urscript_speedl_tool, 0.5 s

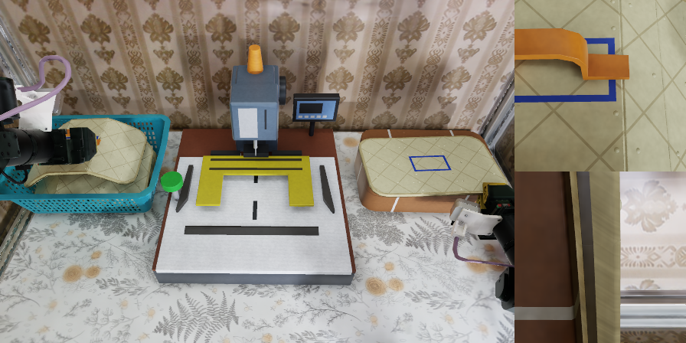R 450 595 466, -1 5 100, 1 -100 5, 8. L -375 495 507, 3 68 73, 100 -4 0, 77. Camera 704, -2 75 66, 100 2 0

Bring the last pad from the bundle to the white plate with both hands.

speedl(in_tool([0.000, 0.057, 0.005, 0.38, 0.01, 0.01]), a=5) # right
rq_move(255) # right
speedl(in_tool([-0.114, 0.228, -0.092, -0.24, 0.13, -0.57]), a=5) # left
rq_move(42) # left
